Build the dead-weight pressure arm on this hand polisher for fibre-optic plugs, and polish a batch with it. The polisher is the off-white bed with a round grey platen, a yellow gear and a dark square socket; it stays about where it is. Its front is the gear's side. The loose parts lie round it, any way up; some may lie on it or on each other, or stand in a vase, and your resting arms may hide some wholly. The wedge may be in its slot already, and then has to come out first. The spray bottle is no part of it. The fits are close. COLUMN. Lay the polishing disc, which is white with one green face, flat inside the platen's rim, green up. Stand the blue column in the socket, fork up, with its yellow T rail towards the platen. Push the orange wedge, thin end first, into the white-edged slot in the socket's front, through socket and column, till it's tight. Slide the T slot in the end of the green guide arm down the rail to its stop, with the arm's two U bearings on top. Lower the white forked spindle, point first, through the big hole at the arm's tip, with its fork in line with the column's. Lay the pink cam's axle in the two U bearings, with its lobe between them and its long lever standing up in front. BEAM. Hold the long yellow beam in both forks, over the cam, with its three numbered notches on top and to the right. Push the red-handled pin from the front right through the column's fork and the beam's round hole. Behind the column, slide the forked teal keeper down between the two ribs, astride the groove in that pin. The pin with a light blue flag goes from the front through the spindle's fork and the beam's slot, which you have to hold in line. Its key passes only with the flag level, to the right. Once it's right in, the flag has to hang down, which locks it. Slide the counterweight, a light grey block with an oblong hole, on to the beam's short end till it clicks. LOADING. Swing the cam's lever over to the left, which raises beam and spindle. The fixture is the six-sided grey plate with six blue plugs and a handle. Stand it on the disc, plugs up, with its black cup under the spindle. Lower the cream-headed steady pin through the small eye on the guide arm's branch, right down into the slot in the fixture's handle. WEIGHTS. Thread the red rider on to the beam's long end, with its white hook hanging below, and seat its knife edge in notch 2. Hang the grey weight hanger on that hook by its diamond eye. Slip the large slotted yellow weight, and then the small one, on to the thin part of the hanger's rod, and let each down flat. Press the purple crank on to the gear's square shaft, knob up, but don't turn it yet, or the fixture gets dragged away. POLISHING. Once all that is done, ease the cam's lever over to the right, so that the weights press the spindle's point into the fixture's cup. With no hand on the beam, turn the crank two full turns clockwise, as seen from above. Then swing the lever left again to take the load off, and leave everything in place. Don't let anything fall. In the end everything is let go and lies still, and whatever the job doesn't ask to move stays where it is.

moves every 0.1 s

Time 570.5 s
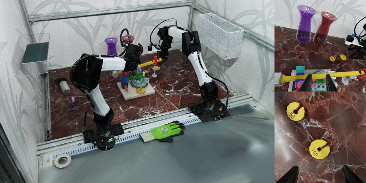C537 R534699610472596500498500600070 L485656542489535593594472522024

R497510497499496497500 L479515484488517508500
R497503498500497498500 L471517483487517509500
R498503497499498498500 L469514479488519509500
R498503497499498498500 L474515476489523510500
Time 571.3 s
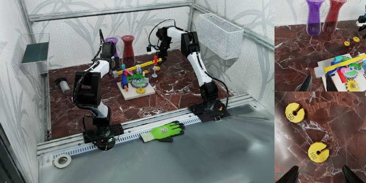C537 R533700611473596500495499600071 L460659533501549587599491504024

R502504498 L498510469496524506500
R501499500 L504509469498525505500
R500497501 L503509468498523504500
R500497501 L508508474499519502500
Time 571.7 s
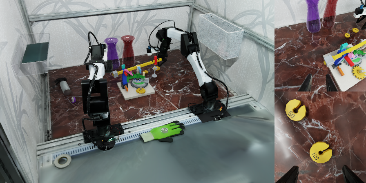C537 R533702610474597498495500600071 L454660526509550586600497491024

R500497501 L514507477500518501500
R500497501 L515507479501517500500
R500497501 L511505479502514500500
R500497501 L511503481502513499500
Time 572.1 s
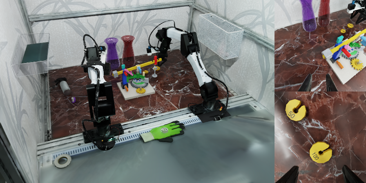C537 R533702610474597498495500600071 L453660522516550585598500482024

R500497501 L512503483502513499500
R500498501 L512503484501512499500
R500498501 L512504484501511499500
R500498500 L512503484502511498500
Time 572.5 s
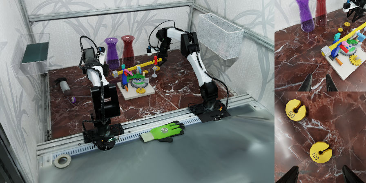C537 R533702610474597498495500600071 L452659519520548585597502477024

R500498500 L512503487502510498500
R500498500 L513504490501508497500
R500498500 L515505492500508497500
L514505493500506497500
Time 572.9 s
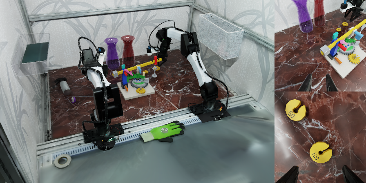C537 R533702610474597498495500600071 L452659518522548585596502474024

R500498500 L513504493500506497500
R500498500 L512504494500505497500
L510502495500504498500
L507502497500503498500
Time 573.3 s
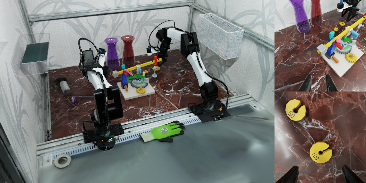C537 R533702610474597498495500600071 L454660516525547585596501471024

L504501498
L502501500
hold
hold
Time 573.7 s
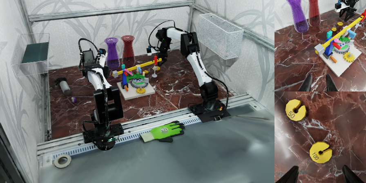C537 R533702610474597498495500600071 L455660516527547584595500469024

hold
R498506500
R497513500
R497513500
R495513502
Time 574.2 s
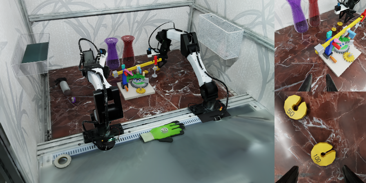C537 R534704609475597497495502600071 L455660516527547584595500469024

R493511504502501501500
R492511503
R493510502
R493509502
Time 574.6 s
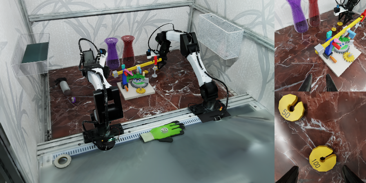C537 R533708609475597498496502600071 L455660516527547584595500469024

R493509503
R494510502
R494513501
R495512500
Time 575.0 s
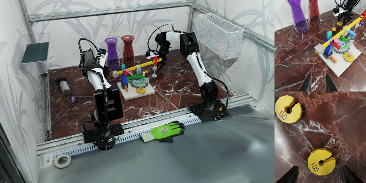C537 R532709609474597499497501600071 L455660516527547584595500469024

R496509501
R496509501
R497509500
R497509500
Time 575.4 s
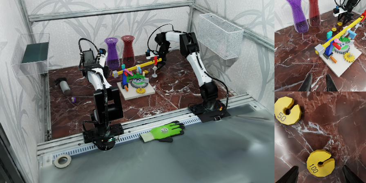C537 R531709610474596499497500600071 L455660516527547584595500470024

R497509500
R498508499
R499508499
R500508499
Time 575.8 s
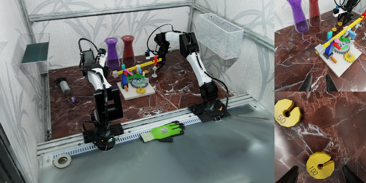C537 R531709610474596500496499600071 L455660516527547584595500470024

R501507499
R501507499
R501507499
R501506499
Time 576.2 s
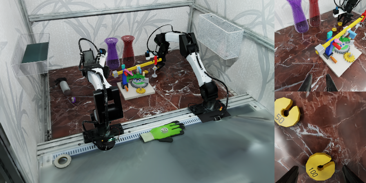C537 R531710610474597499496500600071 L455660516527547584595500470024

R501503499
hold
hold
hold
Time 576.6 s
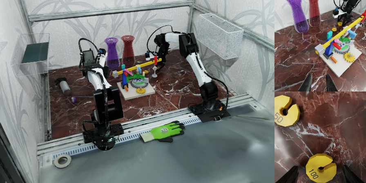C537 R531711610474597499496500600071 L455660516527547584595500470024

R500499500500501500460
R500499500500501500460
R500499500500501500460
R500499500500500500460
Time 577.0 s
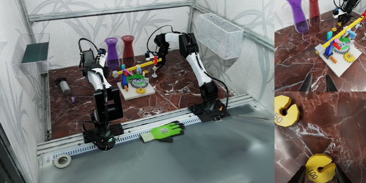C537 R531711610474597499497500600047 L455660516527547584595500470024

R500499500500500500460
R500498500500500500460
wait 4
R500488500
R501477499
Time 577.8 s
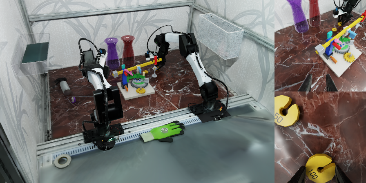C537 R531710609475597498497501600047 L455660516527547584595500470024

R500467500
R499462501
R500460500
R501462497
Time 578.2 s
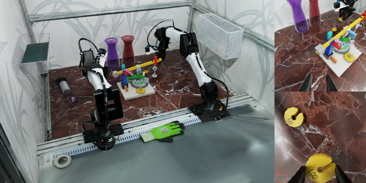C537 R530698611473596502497498600047 L455660516527547584595500470024

R502479495
R503493493496500499490
R503502493496500498490
R502503496
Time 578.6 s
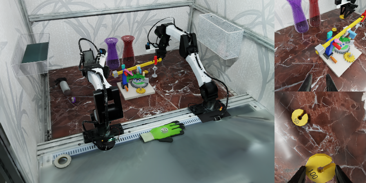C537 R531695609475597499497500600047 L455660516527547584595500470024

hold
R499497501
R498496502
R499498501
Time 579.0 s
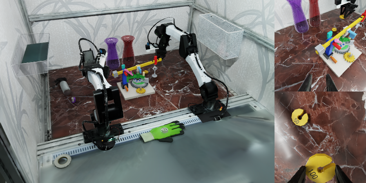C537 R531695610475597499497500600047 L455660516527547584595500470024

hold
hold
hold
R500501498
hold
